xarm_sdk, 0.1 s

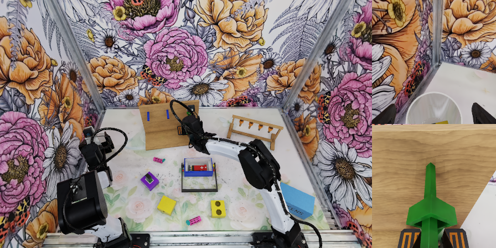R 525 40 136, 92 12 -37, 13 -99 -1, 15. L 393 465 172, 91 38 -14, 39 -92 0, 81. Camera -134 67 880, 65 -1 -76, -1 -100 0
right.set_servo_cartesian([525.1, 39.8, 135.7, -178.2, -68.1, 5.8])
right.set_gripper_position(139)
left.set_servo_cartesian([393.0, 464.9, 172.4, 179.0, -82.0, 23.6])
left.set_gripper_position(739)

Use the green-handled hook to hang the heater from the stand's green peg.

right.set_servo_cartesian([524.4, 38.5, 133.1, -180.1, -67.7, 7.5])
right.set_gripper_position(329)
left.set_servo_cartesian([393.0, 465.0, 172.3, 179.3, -81.9, 23.5])
left.set_gripper_position(736)
